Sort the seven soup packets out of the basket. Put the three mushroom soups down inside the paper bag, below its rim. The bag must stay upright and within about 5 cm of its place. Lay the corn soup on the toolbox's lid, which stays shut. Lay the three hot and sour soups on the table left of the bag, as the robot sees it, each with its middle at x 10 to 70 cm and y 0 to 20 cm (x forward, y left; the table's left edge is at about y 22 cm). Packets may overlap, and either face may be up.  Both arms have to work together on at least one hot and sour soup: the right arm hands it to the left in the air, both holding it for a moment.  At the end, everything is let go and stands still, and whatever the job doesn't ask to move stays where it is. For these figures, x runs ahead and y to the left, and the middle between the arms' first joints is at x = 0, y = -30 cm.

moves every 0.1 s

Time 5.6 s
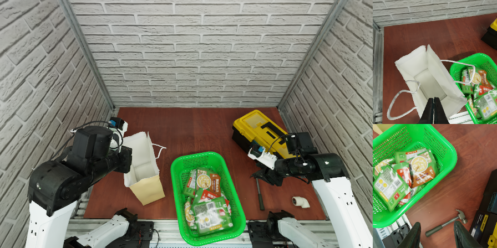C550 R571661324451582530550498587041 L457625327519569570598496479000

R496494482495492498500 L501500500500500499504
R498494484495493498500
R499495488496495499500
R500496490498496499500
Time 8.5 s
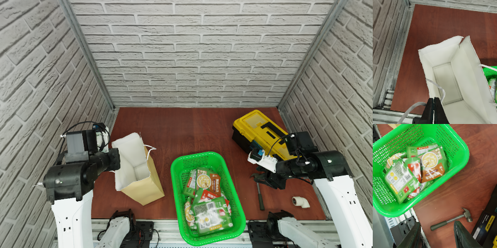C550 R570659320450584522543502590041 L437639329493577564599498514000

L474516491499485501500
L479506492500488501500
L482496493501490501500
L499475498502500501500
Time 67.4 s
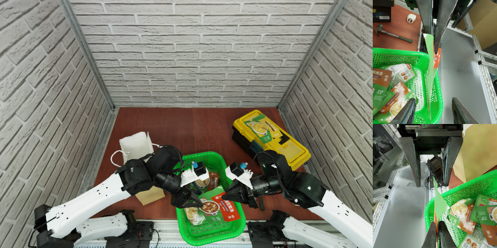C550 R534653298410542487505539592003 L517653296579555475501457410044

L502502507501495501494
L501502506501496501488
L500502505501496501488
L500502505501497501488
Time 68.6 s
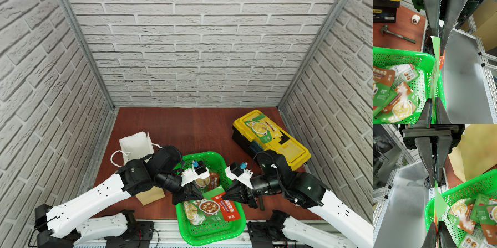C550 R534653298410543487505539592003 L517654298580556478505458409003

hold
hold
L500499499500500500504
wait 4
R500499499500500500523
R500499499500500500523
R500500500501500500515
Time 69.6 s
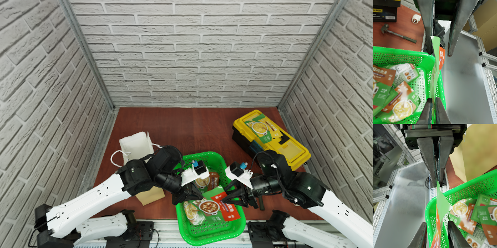C550 R534653297410542486504539592025 L517654298580556479506458409003

hold
hold
hold
R502500502501501500516
R503499502501501500516
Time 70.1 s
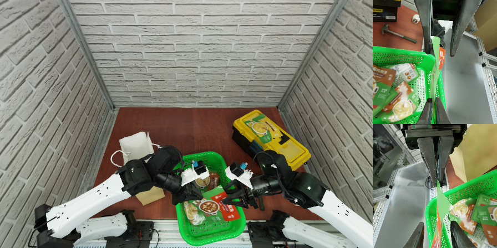C550 R534653297410542486504539592036 L517654298580557479506458409003

R514494503501501500508
R524489504
R532487505501501498500 L498493506499496500500
R534490501502499496500 L496488512498492500500
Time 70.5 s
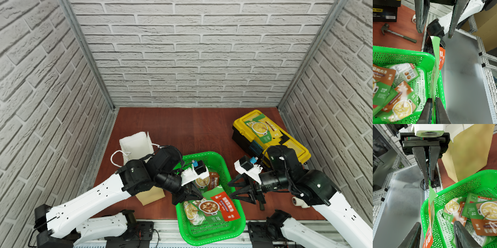C550 R541649302409542495511535593040 L517654298580556479506457410003

R532502501503500489500 L493479523497485501500
R530515504502501483500 L490474532495479502500
R521516499501500485500 L491482526496482503500
R524518503503502482500 L490485527494481504500
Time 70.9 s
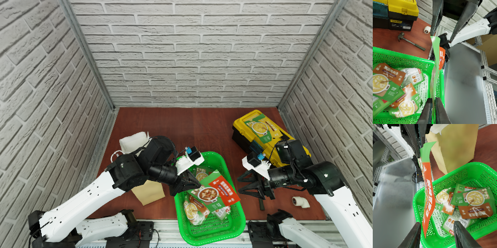C550 R549650306415552500518530594040 L515644305583555491520456413003

R528519510505506480500 L488488529492479505500
R524515510504505483500 L490492526493482504500
R527517513504506481500 L488489528493481503500
R531519516504507479500 L486489531492479504500
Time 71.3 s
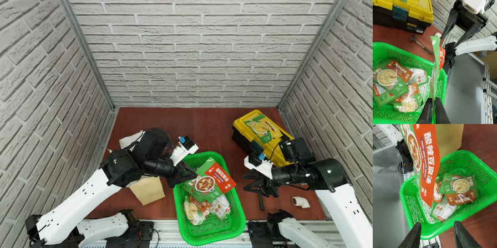C550 R556653310424565509529520594040 L511639312583556503536451421003

R526515512503506482500 L489492527493482503500
R530515514503505481500 L488490530493481502500
R534516516504506479500 L485492532492479502500
R529513513503505482500 L488494528493483503500
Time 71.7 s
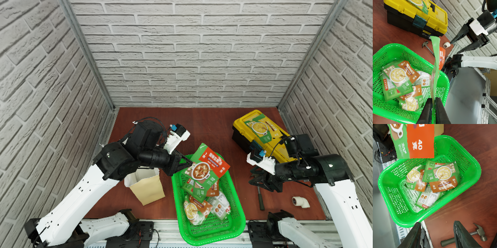C550 R564656317437576519539509592040 L507634321581557516550447432003

R525513510502504484500 L487493531494482502500
R523511508501503485500 L485494534492480502500
R520509506501503488500 L486497531493482502500
R514506502500502492500 L485497534493481501500
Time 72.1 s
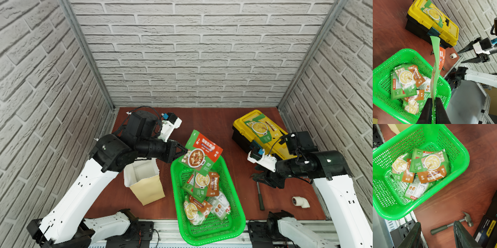C550 R569659320447582523542502591040 L503630330577558527561444445003

R509504499499501495500 L483498536493481500500
R506503497498501496500 L485498534494483500500
R504502497498501497500 L484499537493482500500
R504502497498500498500 L482500538493482500500
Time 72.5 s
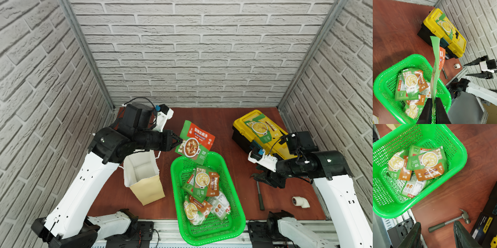C550 R570659321450583524543500590040 L498628339572559536569440459003

R503502497 L482501536493483500500
R502502496 L480504538493482500500
R501501497 L478506538493482499500
R501501498 L478506538494482499500
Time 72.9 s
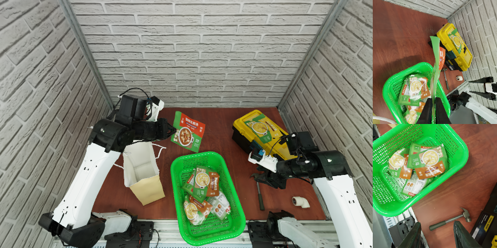C550 R571660320450584522543501590040 L492628350566560545574437476003

L475508539494482499500
L474507540494482499500
L474507540495482498500
L472509539495482498500
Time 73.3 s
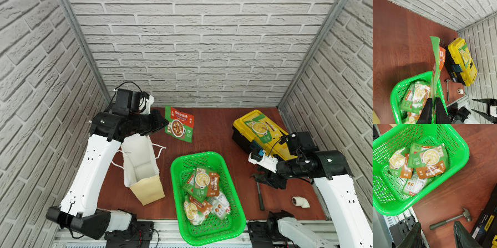C550 R571660320451584522542501591040 L485630359559562551576435492003

L471511538495482498500
L471510539496482498500
L469512539497481498500
L467512538497481497500
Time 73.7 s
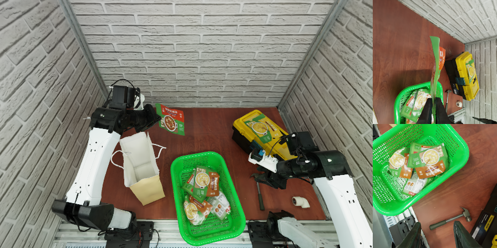C550 R571660320451584522542501591040 L477634368551565556574433510003

L466513537497482497500
L464519537496482498500
L464523536495482498500
L463524534495482498500
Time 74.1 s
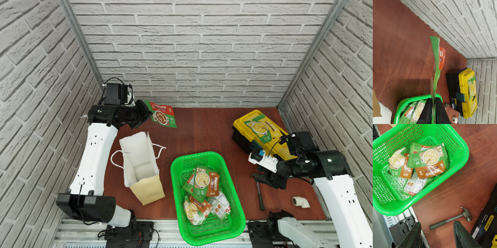C550 R571660320451584522542501591040 L465637378542566563568432527003

L462528533495481498500
L462531532495481498500
L462533532495481498500
L472525525497486498500
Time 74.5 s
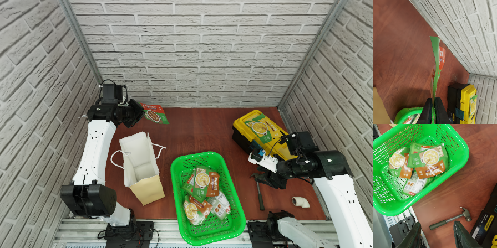C550 R571660320451584522542501591040 L455644385532568565560432542003

L472525525498486498500
L470527526498485498500
L464533529497483498500
L470530525497486499500
